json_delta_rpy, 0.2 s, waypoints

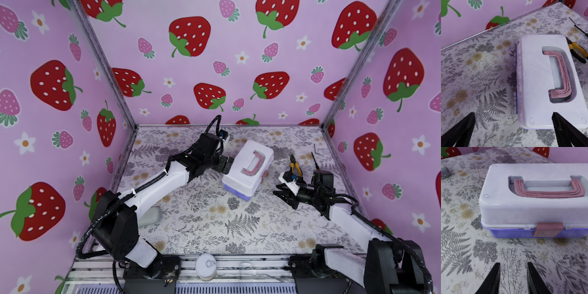R 261 -182 121, 47 73 -50, 84 -54 -1, 30. L 364 48 213, 62 -41 -67, -54 -84 0, 91. Camera -124 53 877, 63 0 -78, -1 -100 0

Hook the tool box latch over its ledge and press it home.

{"done": true}
